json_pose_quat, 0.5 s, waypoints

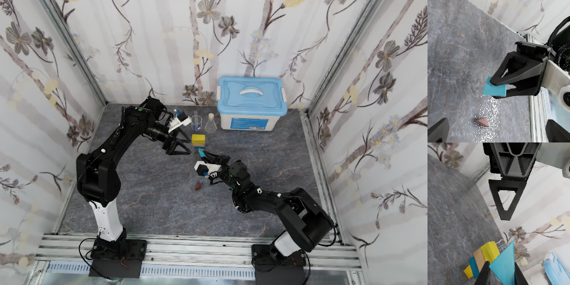R 328 -7 197, 69 72 -7, 52 -42 74, 19. L 343 61 236, -17 -86 -48, -85 -12 51, 93. Camera -112 -39 974, 54 0 -84, 3 -100 2
{"right": {"position": [0.328, -0.007, 0.197], "rotation": [0.013, 0.499, 0.537, 0.681], "gripper": 0.019}, "left": {"position": [0.343, 0.061, 0.236], "rotation": [0.473, 0.723, -0.466, 0.188], "gripper": 0.093}}

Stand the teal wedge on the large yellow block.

{"right": {"position": [0.329, -0.002, 0.216], "rotation": [0.009, 0.480, 0.528, 0.701], "gripper": 0.008}, "left": {"position": [0.343, 0.059, 0.249], "rotation": [0.490, 0.709, -0.467, 0.198], "gripper": 0.094}}
